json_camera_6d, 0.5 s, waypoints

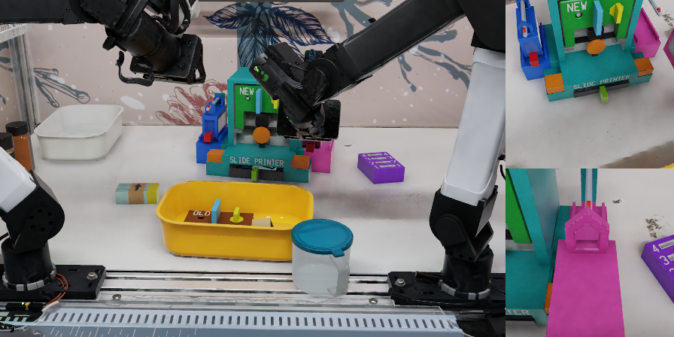R 107 -75 1050, 18 11 98, 98 8 -19, 34. L -101 -149 936, 36 22 91, 91 15 -39, 36. Camera 467, 0 -93 -37
{"right": {"position": [0.107, -0.075, 1.050], "rotation": [0.094, -0.991, 0.091, 0.979, 0.076, -0.189], "gripper": 0.034}, "left": {"position": [-0.101, -0.149, 0.936], "rotation": [0.226, -0.963, 0.145, 0.906, 0.153, -0.393], "gripper": 0.036}}

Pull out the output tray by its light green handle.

{"right": {"position": [0.114, -0.054, 1.115], "rotation": [0.089, -0.990, 0.107, 0.982, 0.069, -0.177], "gripper": 0.023}, "left": {"position": [-0.101, -0.149, 0.936], "rotation": [0.226, -0.963, 0.145, 0.906, 0.153, -0.394], "gripper": 0.036}}
